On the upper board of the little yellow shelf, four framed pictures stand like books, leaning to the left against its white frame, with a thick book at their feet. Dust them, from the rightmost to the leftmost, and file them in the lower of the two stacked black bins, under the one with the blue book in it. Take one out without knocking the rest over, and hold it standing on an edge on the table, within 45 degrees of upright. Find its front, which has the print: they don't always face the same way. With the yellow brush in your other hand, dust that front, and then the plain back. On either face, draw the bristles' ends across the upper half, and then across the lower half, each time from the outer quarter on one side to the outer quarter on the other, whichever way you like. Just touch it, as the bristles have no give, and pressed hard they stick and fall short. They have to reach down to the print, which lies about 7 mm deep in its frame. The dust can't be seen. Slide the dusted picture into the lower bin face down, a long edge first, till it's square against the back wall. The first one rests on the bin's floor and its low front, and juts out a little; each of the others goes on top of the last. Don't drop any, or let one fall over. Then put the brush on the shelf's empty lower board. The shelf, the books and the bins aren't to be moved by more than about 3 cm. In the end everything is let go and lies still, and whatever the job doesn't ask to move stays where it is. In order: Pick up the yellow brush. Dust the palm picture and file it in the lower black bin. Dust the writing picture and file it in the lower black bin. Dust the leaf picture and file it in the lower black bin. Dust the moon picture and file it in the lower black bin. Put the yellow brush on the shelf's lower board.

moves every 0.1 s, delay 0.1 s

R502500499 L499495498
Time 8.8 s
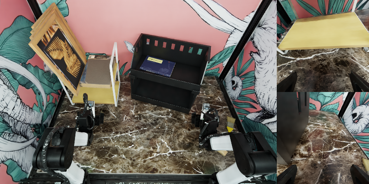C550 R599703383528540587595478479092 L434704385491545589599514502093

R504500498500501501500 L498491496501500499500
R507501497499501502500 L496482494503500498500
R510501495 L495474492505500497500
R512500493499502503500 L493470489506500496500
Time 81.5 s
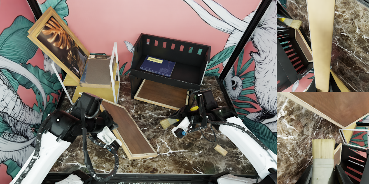C550 R541671355433570524446432549037 L479653334550580533432559457014

R454496517500493502490 L514506511512501496490
R455498516500494501490 L511502509510500494490
R456500517500495500490 L508499507509500493490
R457502518500496498490 L508494505509501493490
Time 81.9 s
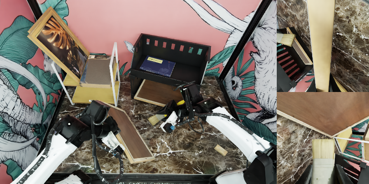C550 R527669359429569516442431543037 L480664334545583533428555458014

R458504518500497497490 L509490505509501492490
R458505517500498496490 L509490505508502492490
R459507516500499495490 L508491504507502493490
R459509516499499494490 L505494500504502495490
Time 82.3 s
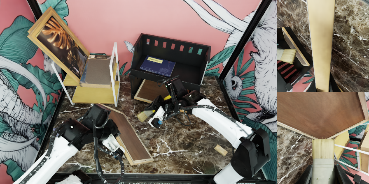C550 R512668364429569512439431538037 L479669334544584532428554457014

R460511514499500493490 L503497497501502496490
R462514514498501493490 L500503494498501498490
R464515512498501493490 L499508491496502500490
R476515509498502494490 L499508491496502500490
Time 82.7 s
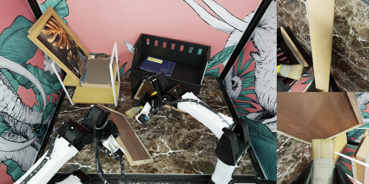C550 R498668368430571510436432535037 L479670333544584532429554456014

R479515508498502494490 L500507491497503500490
R482514507498502494490 L500506491497503500490
R479512509498502495490 L500505492498504501490
R482515507498502495490 L500504492498504501490
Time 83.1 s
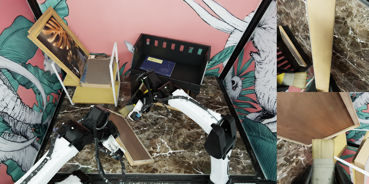C550 R490668371431572509434433534037 L479671333543584532430554453014

R487516506498503495490 L500504492498504501490
R490515506498503495490 L500503492498504501490
R491513506498503496490 L500503492498504501490
R491512506498503496490 L500503493498504501490
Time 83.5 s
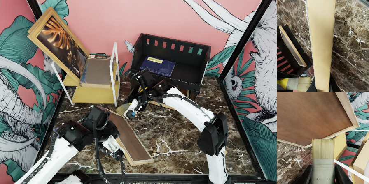C550 R486669373432573509434434534037 L479671333543584532430554454014

R491513505498502496490 L500503493498504501490
R490514505498502496490 L499504493498503501490
R492514504498502496490 L499503494497502501490
R495515502498502496490 L499502495
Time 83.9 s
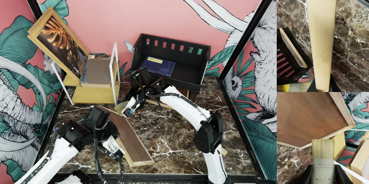C550 R484668375432573509434434535037 L479671333544584531428554456014

R497514501499502496490 L499501496
R497514501499502496490 L499500497
R497513501499502497490 L499500498
R497513501499502497490
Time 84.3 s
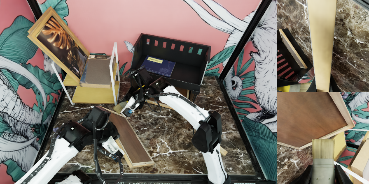C550 R483669375432573508433434535037 L479672332544585530428553456014

R498512501499502497490
R498509501
R500505501
R500502501
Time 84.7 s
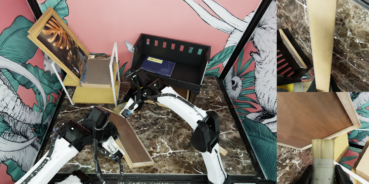C550 R483672375434575509432436536037 L479672332544585530428553456014

hold
hold
hold
hold
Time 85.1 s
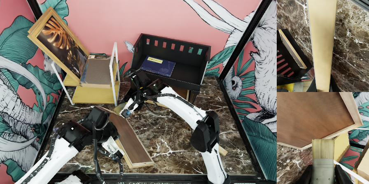C550 R483672375435575509432437537037 L479672332544585530427553456014

L501498501
L501498501
R494504498501500499490 L501500501
R487508495502501497490 L500503501500500501490
R486508487502501497490 L500503501
R487506481 L500503501
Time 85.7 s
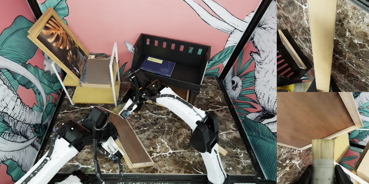C550 R481673374436576510431437536037 L479672331544585529427553456014

R500502474 L500503501
R512495470 L500502501
R519496459 L500503501
R519493454 L500503501
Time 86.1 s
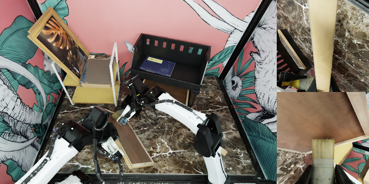C550 R482676367438578512430439537037 L478672331543585529427552455014

R520494454 L500503501
R519494454500498502490 L500502501
R519496455499498502490 L500502501
R520496455499498502490 L500502501
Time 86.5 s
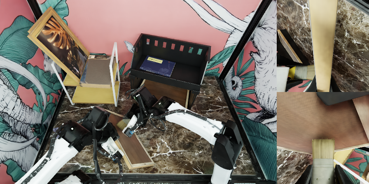C550 R489676355439578513430439537037 L478672331543586528427552455014

R521497454498498502490 L501502501
R521498453498498502490 L501502502
R521499453498498502490 L500502502
R522500453498498501490 L500502502
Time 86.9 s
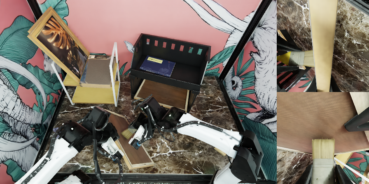C550 R497676343438577514431438536037 L478672331543586528427552456014

R523502453497498501490 L500502502
R524504454497498500490 L500502502
R524505455496498500490 L500502502
R524506456496498499490 L500502502
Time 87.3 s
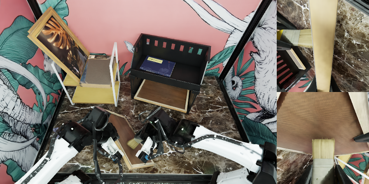C550 R504676331437576515432436535037 L478672331543586528427552455014

R521503465496498499490 L500502502
R519501474496498498490 L501502502
R519496496496498498490 L501502502
R520490514497499498490 L501502502
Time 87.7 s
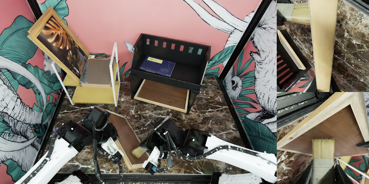C550 R509676322436576513431436535037 L478672331543586528427552456014

R513491529 L500502502
R503492537 L499502502
R494498537500495502490 L499502502
R490505536500495501490 L499502502
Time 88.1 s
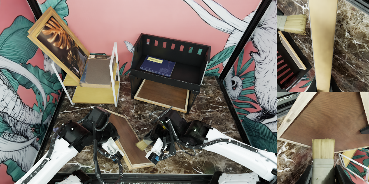C550 R513676332439578514431439539037 L479672331544585529427552456014

R486503537501494503490 L499502502
R482499539502494505490 L499502502
R481498541503495505490 L499502502
R481499541503496505490 L499502502
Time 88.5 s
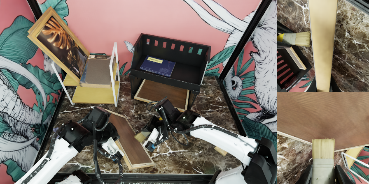C550 R511681344441580511429442540037 L479672331544585529427552456014

R481500540503496505490 L499502502
R481501541503496505490 L499502502
R481502542502496504490 L499502502
R482502542502496504490 L499502502
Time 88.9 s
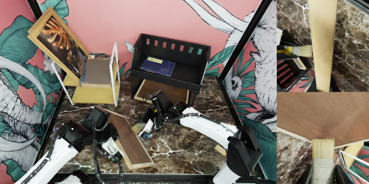C550 R506685357440579511429441539037 L479672331544585529427552456014

R482503541502496504490 L499502502
R482505539502496504490 L499502502
R482506538502497503490 L499502501
R479508537501497503490 L499502502
